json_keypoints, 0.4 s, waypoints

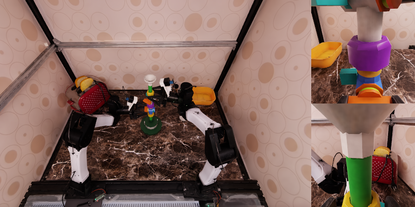R 397 -38 331, 21 98 5, 98 -21 -3, 54. L 398 3 188, 2 -100 -1, -100 -2 0, 46. Camera -131 -52 878, 64 -1 -77, -1 -100 1
{"right": {"points": [372.0, -155.0, 325.3, 360.7, -30.1, 332.0, 433.5, -45.5, 329.9]}, "left": {"points": [395.6, 122.7, 188.5, 365.3, 2.0, 187.8, 430.9, 3.4, 187.6]}}

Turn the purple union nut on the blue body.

{"right": {"points": [372.8, -154.4, 326.4, 363.2, -29.8, 332.8, 433.0, -44.9, 332.9]}, "left": {"points": [396.8, 122.2, 188.3, 371.7, 1.8, 187.8, 425.8, 2.6, 187.9]}}
